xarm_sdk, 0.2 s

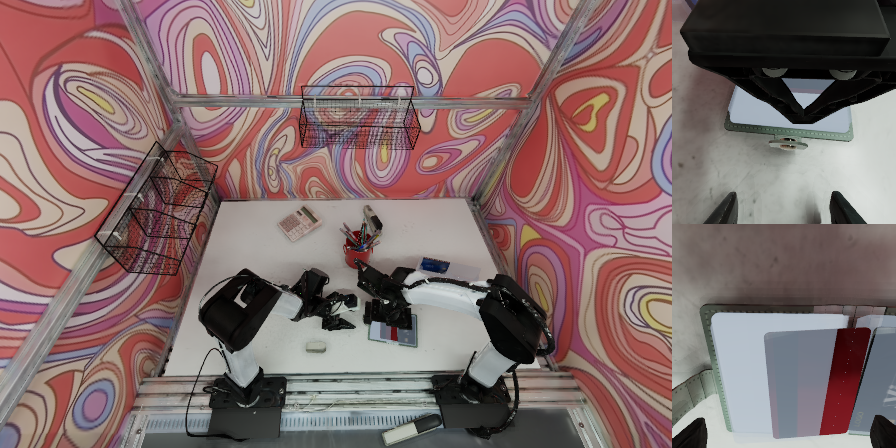R 172 -86 40, -4 0 -100, -17 -99 0, 89. L 197 14 26, -9 -83 -55, -100 8 3, 50. Camera -124 74 888, 63 -1 -77, -2 -100 1
right.set_servo_cartesian([172.4, -86.1, 40.1, 179.7, 2.3, -9.7])
right.set_gripper_position(842)
left.set_servo_cartesian([196.8, 13.6, 26.4, 176.7, -56.8, -91.9])
left.set_gripper_position(467)

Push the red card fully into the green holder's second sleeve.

right.set_servo_cartesian([179.0, -84.8, 40.3, 179.5, 0.8, -10.7])
right.set_gripper_position(850)
left.set_servo_cartesian([196.9, 13.7, 26.3, 176.9, -56.9, -92.0])
left.set_gripper_position(472)
